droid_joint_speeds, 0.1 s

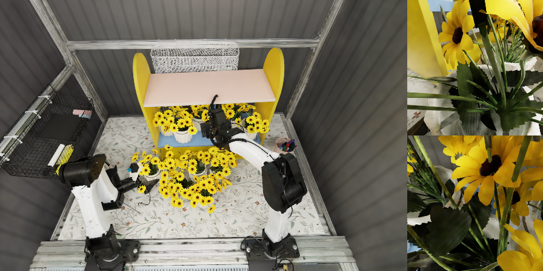R joints 26 104 81 -13 16 11, 485 -104 200, 80 12 -59, 15 -99 0, 90. L joints 8 126 20 84 63 18, 325 200 41, 54 -82 -16, -83 -55 1, 91. Camera -123 -58 879, 63 0 -78, -1 -100 -2

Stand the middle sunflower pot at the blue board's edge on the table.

[0.11, -0.37, -0.27, -0.10, 0.09, 0.07, 0.22, 0.23, -0.42, -0.12, -0.52, 0.21, 0.20, 0.00]
